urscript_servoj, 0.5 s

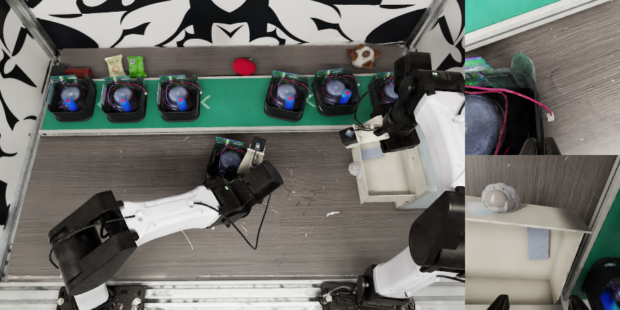R joints -6 98 87 -72 3 -107, 336 -355 160, 11 -7 -99, 98 17 9, 41. L joints -60 110 68 -16 -28 -30, 296 -47 68, 64 -16 -75, -33 -94 -8, 5. Camera -17 -20 881, 41 2 -91, -1 -100 -2
servoj([-0.1086, 1.7139, 1.5257, -1.2607, 0.0581, -1.8598]) # right
rq_move(131) # right
servoj([-1.0437, 1.9208, 1.1945, -0.2831, -0.4919, -0.5277]) # left
rq_move(240) # left

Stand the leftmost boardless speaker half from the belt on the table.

rq_move(128) # right
servoj([-1.0762, 1.8969, 1.0661, -0.0046, -0.4836, -0.4627]) # left
rq_move(255) # left
